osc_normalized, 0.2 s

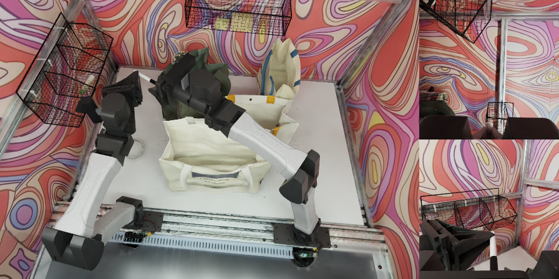R 322 223 382, 47 88 -3, 88 -47 0, 40. L 357 289 387, 96 29 -2, 2 0 100, 8. Camera -155 27 961, 48 3 -88, 9 -100 1

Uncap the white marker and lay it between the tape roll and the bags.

[0.000, 0.000, 0.000, 0.000, 0.000, 0.000, -0.10, 0.000, 0.000, 0.000, 0.000, 0.000, 0.000, 1.00]
